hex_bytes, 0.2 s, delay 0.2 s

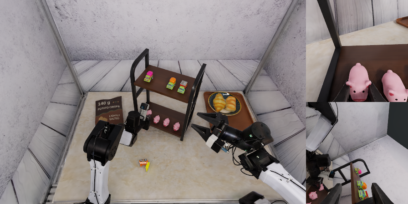R 161 516 376, -91 -17 38, 30 -90 31, 46. L -33 822 639, 42 35 84, 89 0 -45, 22. Camera 893, 0 74 67, 100 0 0

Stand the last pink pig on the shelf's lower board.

8008008008008008007727F87E780581B8047FFCAF
